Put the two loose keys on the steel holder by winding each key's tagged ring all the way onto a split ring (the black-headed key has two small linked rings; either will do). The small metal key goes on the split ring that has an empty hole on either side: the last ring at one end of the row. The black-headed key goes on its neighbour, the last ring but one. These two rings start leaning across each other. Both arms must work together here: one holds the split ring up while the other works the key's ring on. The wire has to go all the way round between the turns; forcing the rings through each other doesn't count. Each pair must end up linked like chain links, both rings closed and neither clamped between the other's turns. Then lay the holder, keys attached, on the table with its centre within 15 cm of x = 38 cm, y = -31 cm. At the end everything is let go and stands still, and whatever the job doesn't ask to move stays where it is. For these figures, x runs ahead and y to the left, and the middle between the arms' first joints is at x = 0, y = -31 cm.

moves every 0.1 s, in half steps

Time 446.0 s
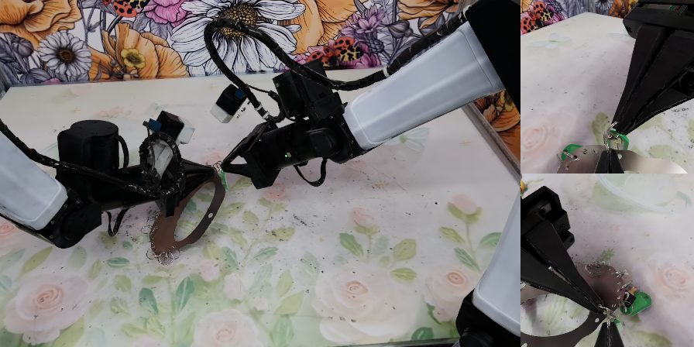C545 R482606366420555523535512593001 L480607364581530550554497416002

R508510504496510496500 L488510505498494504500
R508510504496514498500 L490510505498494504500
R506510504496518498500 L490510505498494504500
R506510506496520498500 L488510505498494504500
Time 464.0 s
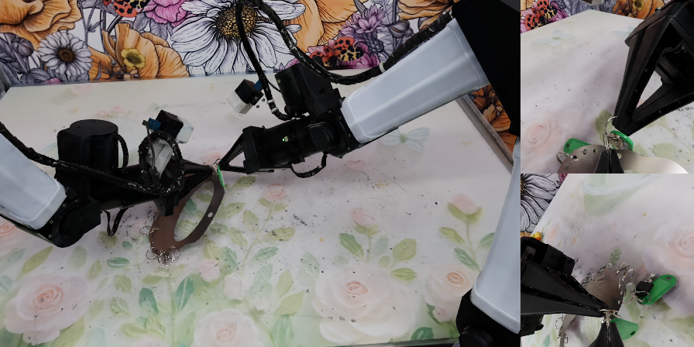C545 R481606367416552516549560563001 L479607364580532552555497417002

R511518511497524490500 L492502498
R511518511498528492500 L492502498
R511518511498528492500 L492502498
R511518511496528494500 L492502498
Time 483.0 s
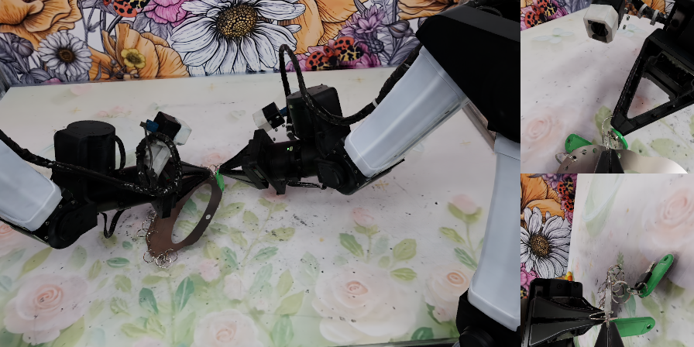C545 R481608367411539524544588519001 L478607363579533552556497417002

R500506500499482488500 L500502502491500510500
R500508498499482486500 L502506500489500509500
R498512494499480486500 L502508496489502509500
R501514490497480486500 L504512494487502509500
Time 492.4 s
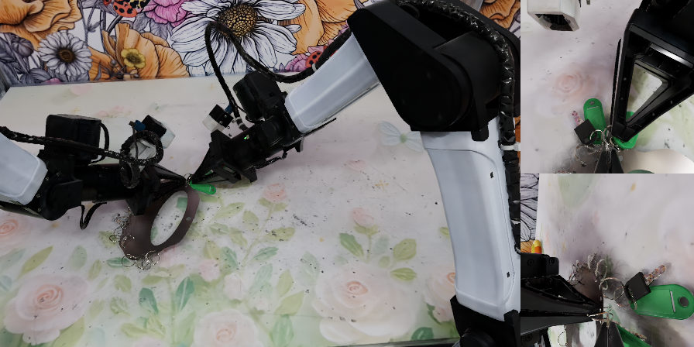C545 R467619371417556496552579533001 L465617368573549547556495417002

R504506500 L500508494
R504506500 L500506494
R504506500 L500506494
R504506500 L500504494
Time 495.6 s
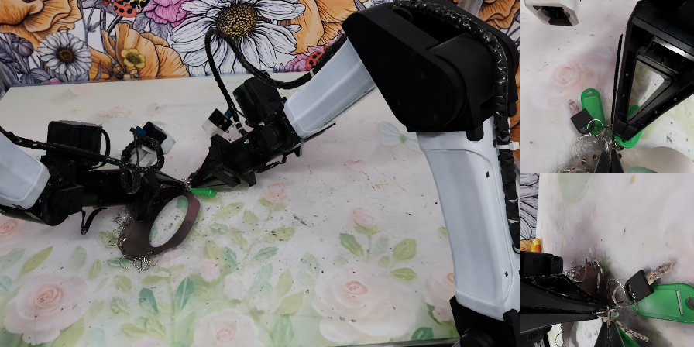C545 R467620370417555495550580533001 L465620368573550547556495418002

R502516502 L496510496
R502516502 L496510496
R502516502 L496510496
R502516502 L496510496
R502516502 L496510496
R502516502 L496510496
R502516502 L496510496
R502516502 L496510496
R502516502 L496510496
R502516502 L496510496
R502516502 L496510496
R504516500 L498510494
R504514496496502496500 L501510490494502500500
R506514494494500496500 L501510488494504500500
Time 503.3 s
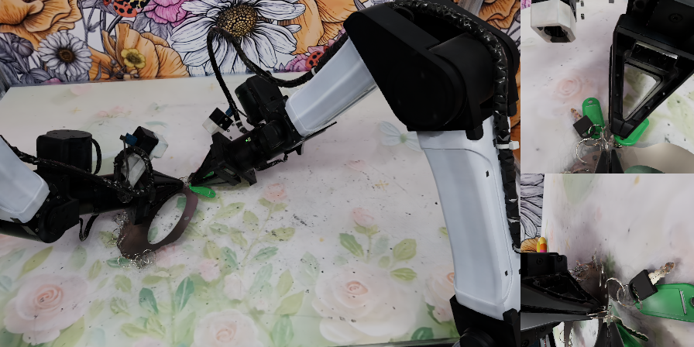C545 R467619370416553493548581532001 L464618367577540550554502416002

R506512502498504494500 L498506496492500494500
R506512502498504494500 L500508496490500493500
R506512500498504494500 L498508496490500493500
R506512502498504494500 L498508496490500493500
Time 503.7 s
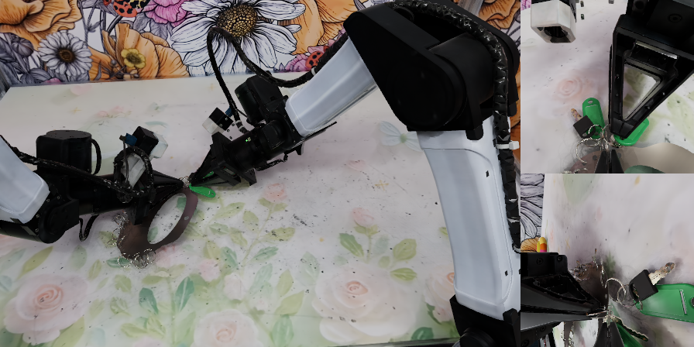C545 R467619370416553493548581533002 L464618367577539550554502416002

R506512502498504494500 L500508496490500493500
R508512502498504494500 L500508496490500493500
R508512502498504494500 L498508496490500493500
R506512500498504494500 L500508496490500493500
R506512500498504494500 L498508496490500493500
R506512500498504494500 L500508496490500493500
R508512502498504494500 L500508496490498493500
R508512502498504494500 L498508496490498493500
R506512500498504494500 L498508496490498493500
R506512500498504494500 L500510494490500495500
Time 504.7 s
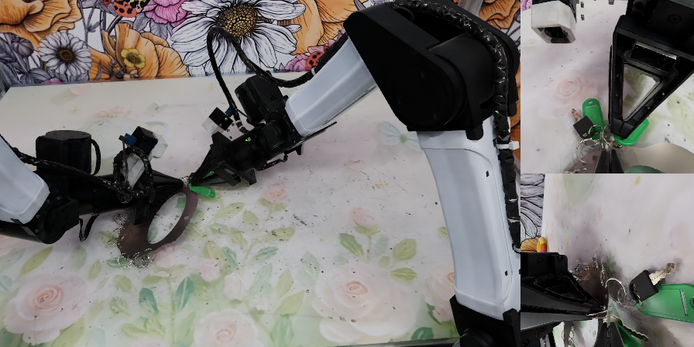C545 R467619370415553493548581533002 L464618367577539550554502416002

R506512500498504494500 L500510496490500495500
R508512502498504494500 L500510496490500495500
R508512500498504494500 L500510496490500495500
R504512500498504494500 L498510496488498495500
R502512498496504494500 L498510494488498497500
R500512498498504494500 L498512494488496497500
R498512498498504494500 L496510496488496499500
R498512498498504494500 L496510496488496499500
R498512498498504494500 L496510496488496499500
R498512500498504494500 L496510496488496497500
R500512498498504494500 L496510496488496497500
R498512498498504494500 L496510496488496497500
R500514498496504494500 L496510496488496497500
R500512498498504494500 L496510496488496499500
R498512500498504494500 L496510496488496499500
R498512498498504494500 L496510496488496497500
R498512500498504494500 L496510496488496497500
R500512500498504494500 L496510496488496497500
R500512498496504494500 L496510496488496497500
R500512500498504494500 L496510496488496497500
R498512498498504494500 L498506498494498500509
R498512498498504494500 L500500498500500500500
R498512498498504494500
R500512498496504494500
R500512498496504494500
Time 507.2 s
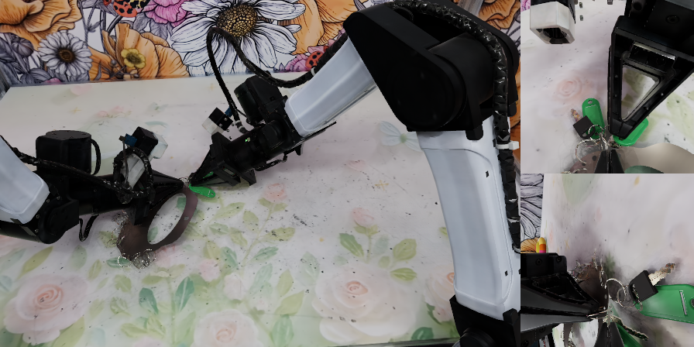C545 R467620370416553493549581533001 L464618367577539550554503416003

R500512498496504494500
R500512498498504494500
R500510498498504494500
R500510498496504494500
R500512498496504494500
R500510498496504494500
R500510498498504494500
R500510498498502494500
R500510498498502494500
R500510498498504494500
R500510498498502494500
R500510498498502494500
R502508498496496492500 L500502498490490499504
R502508498495488490500 L502502496484482499500
R504506498493480488500 L504502494478474497500
R506502498493476488500 L504502494474470497500
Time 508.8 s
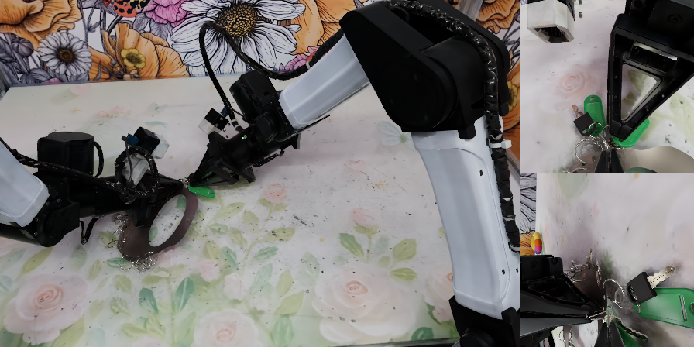C545 R466620370419557487550580533001 L464618367573542554560500420002

R506498496493472490500 L508500494474468493500
R508494496494472492500 L510498493472468490500
R508492498496472492500 L508498494472468490500
R508490498498472492500 L508498494471468488500
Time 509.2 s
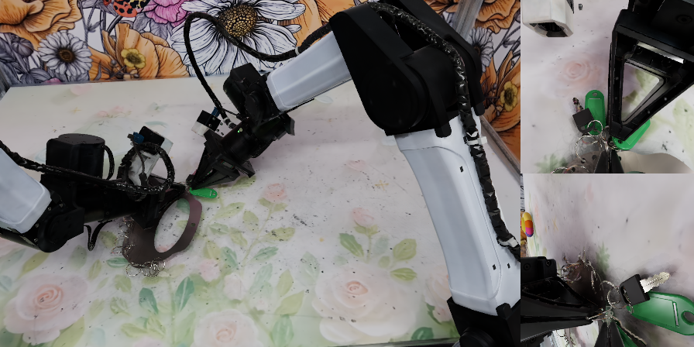C545 R467621369425561474551578536001 L465619366565548559571491430002

R506492500498474494500 L506502496475472487500
R504496502498476496500 L504504498479474487500
R502498504498480496500 L504508498483476487500
R502504502498480496500 L502512498483478487500
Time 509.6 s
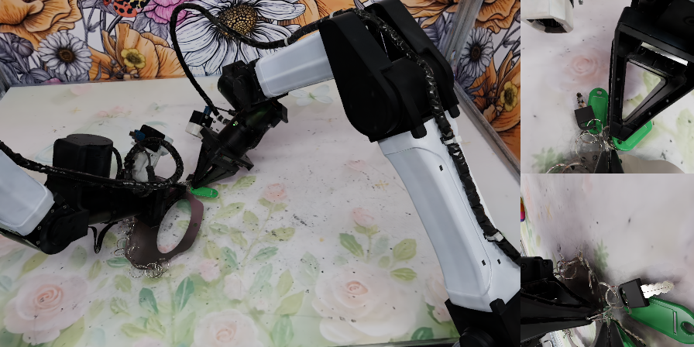C545 R467621370431564465551576540001 L466619366560550563577485438002

R502504500498486498500 L502512496485482489500
R502504498500490500500 L502514494485488489500
R502504496 L504514492486492491500
R502504498 L502514494486492493500
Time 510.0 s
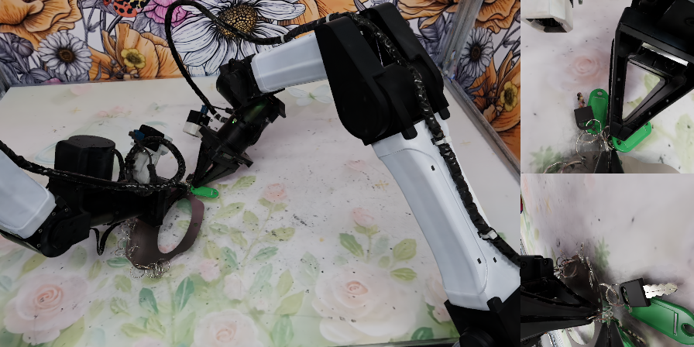C545 R467621369434564462550576542001 L466619366559550564579483441002

R500504498 L500514494486492493500
R498504500 L498514496488492495500
R496504502 L498514498488492495500
R498504502 L498512498488492495500
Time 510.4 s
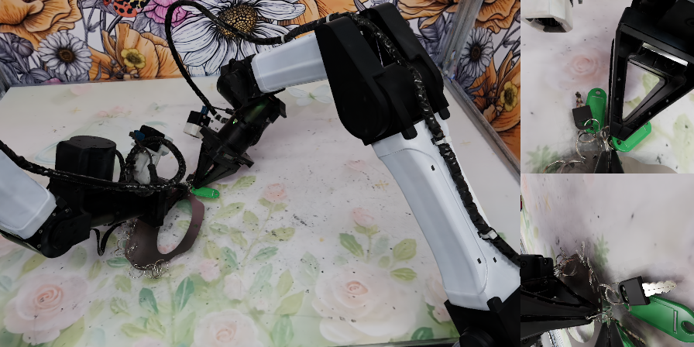C545 R468621369434564461549576542001 L466619366559550563579482441002

R498504504 L498512498490492495500
R498504502 L498512498490492495500
R496504502 L498512498490492495500
R496502502 L498512498488492495500
R496502502 L498512498488492495500
R498502504 L498512498490492495500
R498502504 L498504500496496498490
R498502504 L500500500500500500498
R496502502 L498500500500500500514
R496502502 L498500500498500500509
R496500502 L496500502498498500505
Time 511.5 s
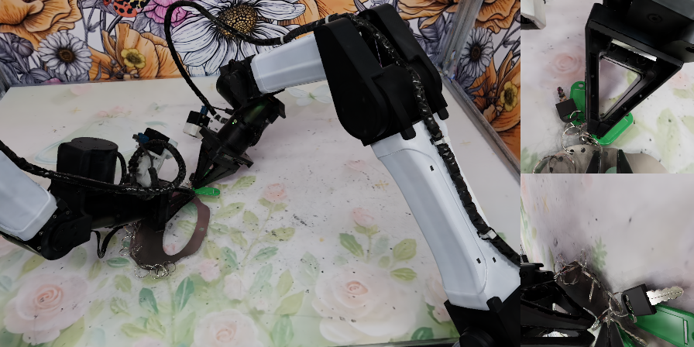C545 R467622370434565462549576543001 L469619363565549558574479436012

L479500519500488504500
L472498529504482506500
R500498496 L470498530504480506500
R500500496 L470496532506480506500
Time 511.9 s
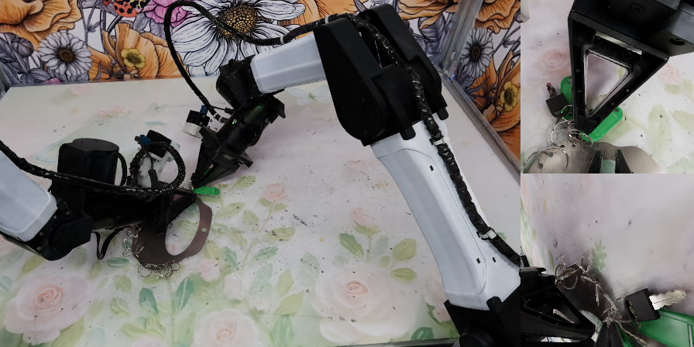C545 R467622370434565462549575544001 L470619362566550556572478435010

R500500496 L470498532506480506500
R500498496 L472498531504480506500
R500498496 L475498527504482506500
R500500496 L475496527504482506500
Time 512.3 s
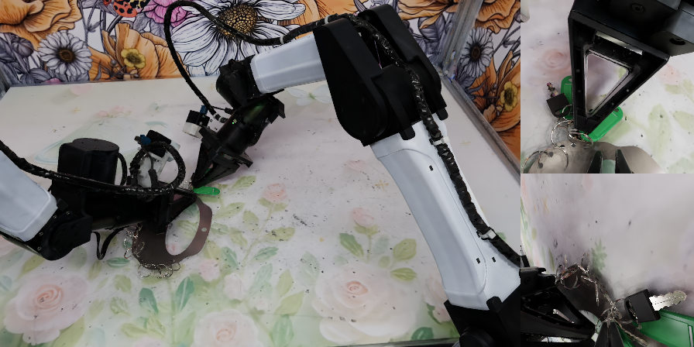C545 R467622370434565462549576544001 L470619362566550556573478435010

R500500496 L477496527506482506500
R500500496 L477496525506484504500
R502500496 L479496523506486504500
L483496517504490502500
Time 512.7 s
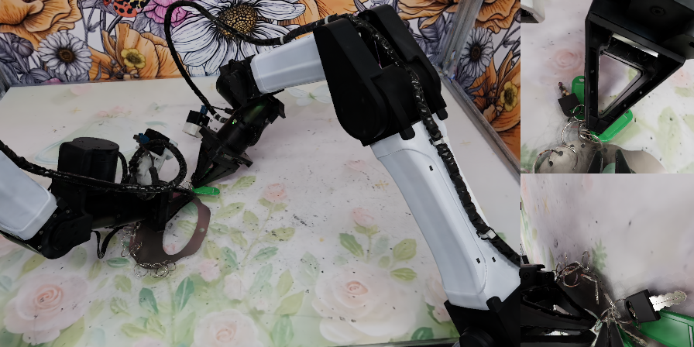C545 R467622370434564462549576543001 L469620363563551559575479438010

L487496515504492502500
L489496513504494502500
L491496512504494502500
L496496508
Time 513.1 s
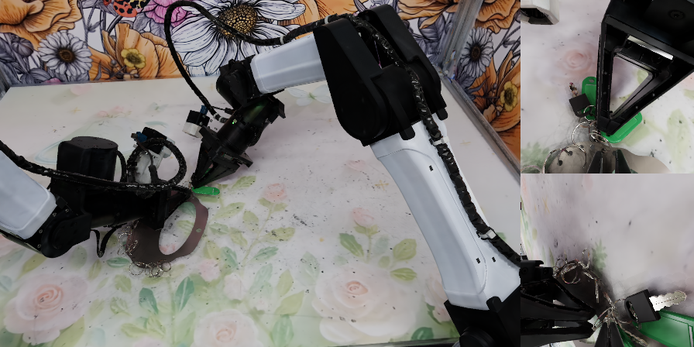C545 R467622370434564462549576543001 L467620365560551561578480440010

L500496504
L502494502
L502494500
L504496500
L504496500
L504494500
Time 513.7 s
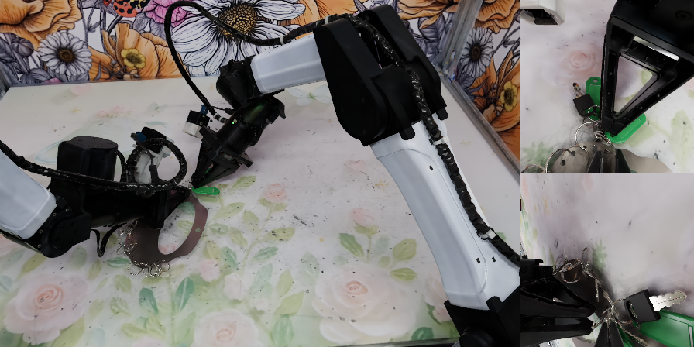C545 R467622370434564462549576543001 L467620365559551562578481441010

L504494500
L504496500
L504496500
L504496500
R504500500500496500500 L504494500
R508500500500492500500 L504496500
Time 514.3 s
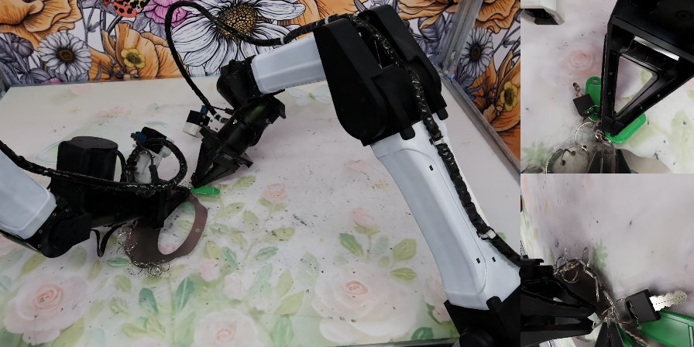C545 R467622370433564462548576544001 L467620365559551562578481441010

R510500501500490500500 L504496500
R512500501498488500500 L502496500
R512500501498490500500 L502496500
R510500501498494498500 L502496500
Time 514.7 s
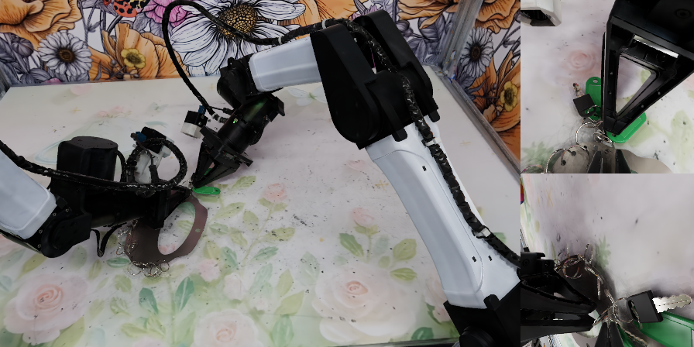C545 R467622370435563458544577545001 L467620365559551562578481441010

R510498501 L502496500
R508500502 L502496500
R506500502 L502496500
R504498502 L502496500
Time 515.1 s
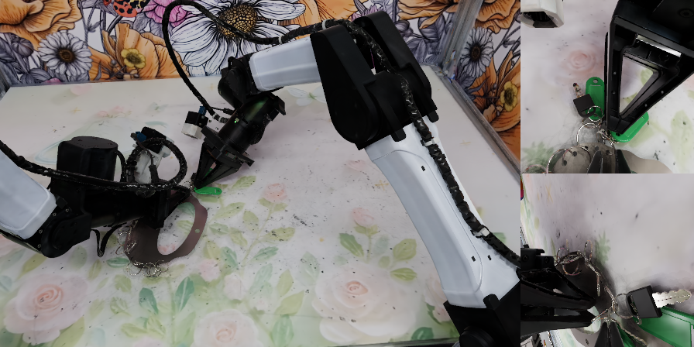C545 R468622369435563456544577545001 L467620365559551562578481441010

R504500504 L502496500
R502498504 L502496502
R500498504
R498498504
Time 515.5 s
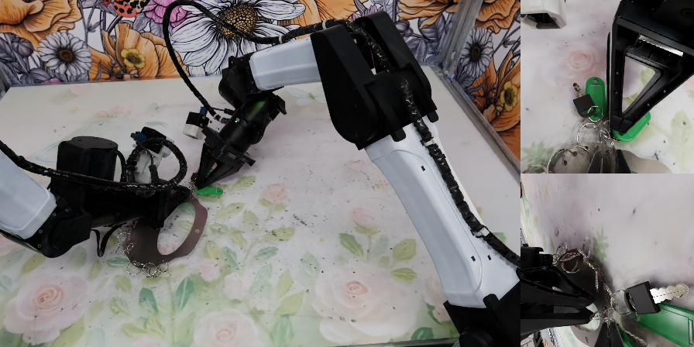C545 R469622369436563456545577545001 L467620365559551562578481441010

R498498506
R498498506
R498498506
R498498504
R498498504
R498498504
R498498504
R498498504 L500496502490500505500
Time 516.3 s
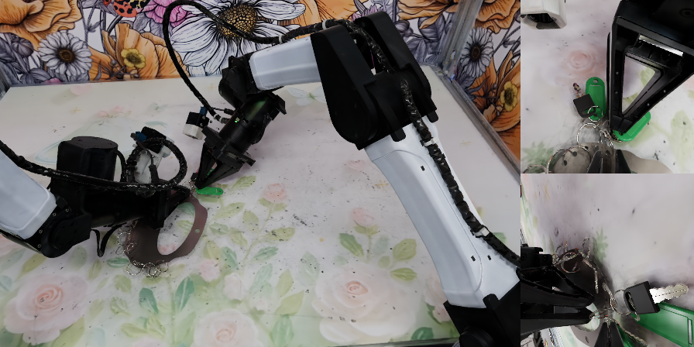C545 R469622369436563456545577545001 L467620365559552562578481441010

L500494502475498513500
L500494502465496520500
L498502496457494524500
L495526482446494529500
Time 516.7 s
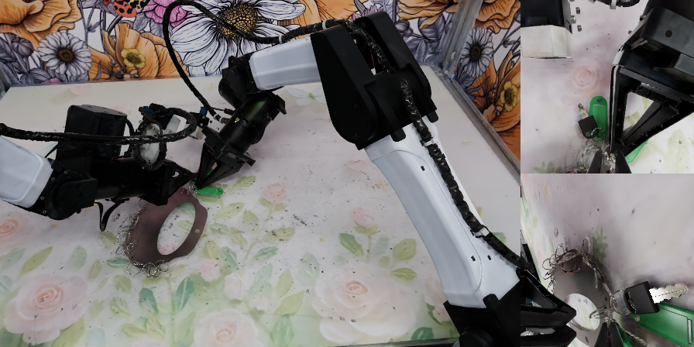C545 R469622369436563456545577545001 L468614370554560558581480445010

L489542473440494531500
L488540471440492533500
L488540471440492533500
L488546469440492533500
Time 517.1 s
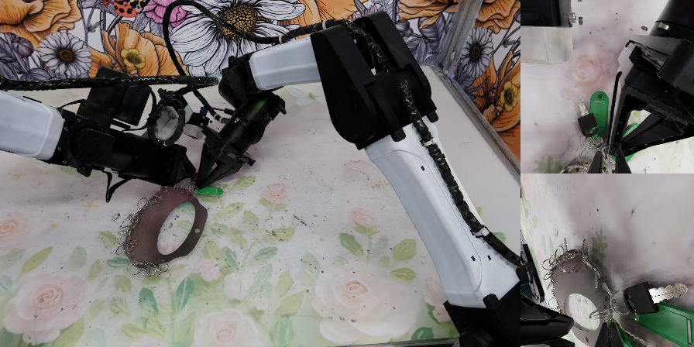C545 R469622369436563456546577545001 L470613371545577545585479451010

L484552465438492533500
L482550463438492533500
L484544465438492533500
L484538465453496525500
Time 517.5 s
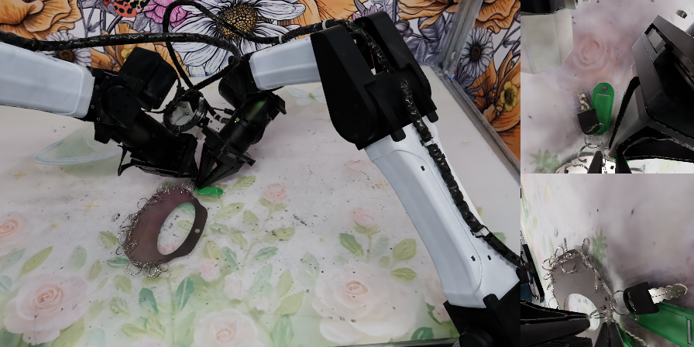C545 R469622369436563456546577545001 L470616372534590527589479459010

L482534461465498518500
L482534459475498513500
L488528469481498511500
L493524478486500507500
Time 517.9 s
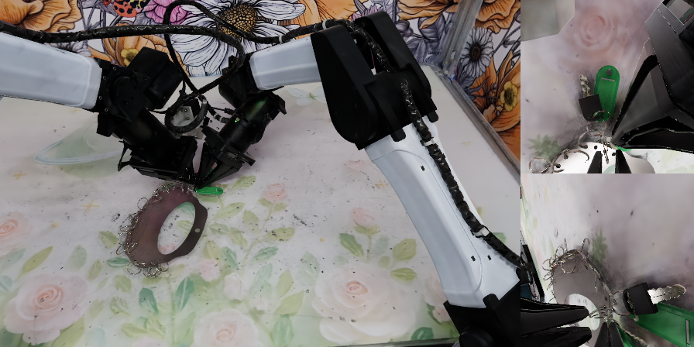C545 R469622369436563456546577545001 L469618369529594520590480461010

L495522482488500507500
L497516488492500506500
L498506494
hold
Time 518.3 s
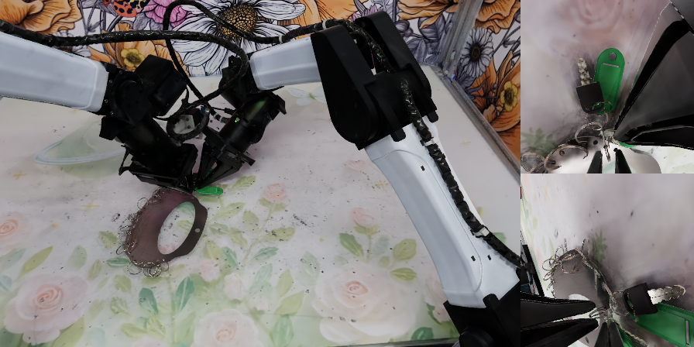C545 R469622370436563456546577545001 L468620367527595515591481462010

hold
hold
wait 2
L500500502500500498495
L500500500500500498495
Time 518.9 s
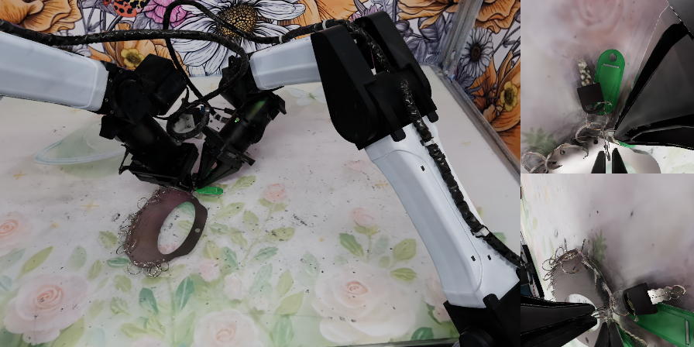C545 R469622370436563457546577545001 L468620367527595515591481462005

L500500502500500498495
hold
hold
hold
L502500500500500500508
hold
hold
hold
hold
L500500502500500500505
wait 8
R500500500 L500500500512500497500
R500502500502500500500 L500500498522498493500
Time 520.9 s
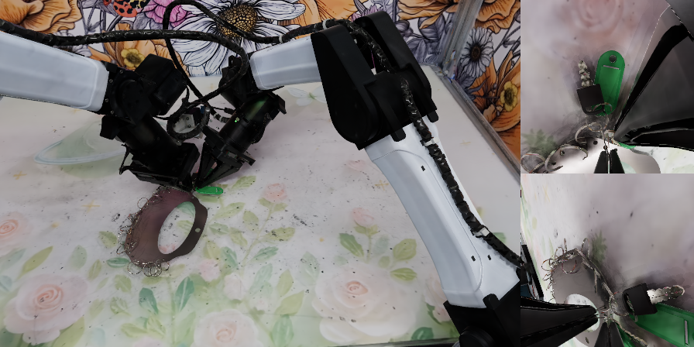C545 R469622370436564457546577545001 L468620367527595517590481462003

R500504502 L500500498533498490500
R500504500502500498500 L500500498537498488500
R500506500 L500500498539498490500
R500506500502500496500 L500500500539498490500
